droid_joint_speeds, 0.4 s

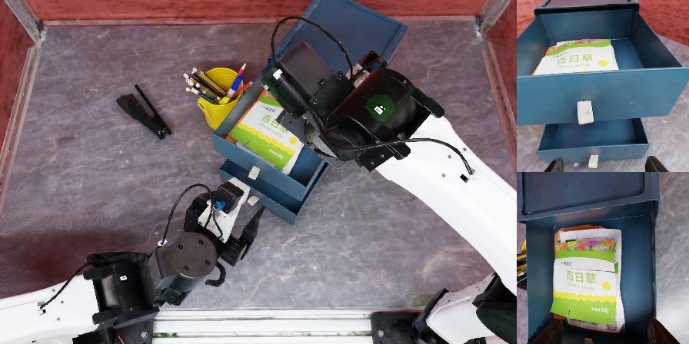R joints 47 94 105 -78 21 81, 290 -83 277, 52 1 -86, -52 -78 -33, 60. L joints -69 60 30 6 -32 -12, 197 27 188, 77 -54 -35, -59 -81 -4, 55. Camera -18 0 822, 39 1 -92, -1 -100 -1

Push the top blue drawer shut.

[-0.27, -0.48, -0.45, 0.04, -0.12, -0.24, 0.33, 0.28, 0.40, 0.20, 0.26, 0.26, 0.12, 0.37]
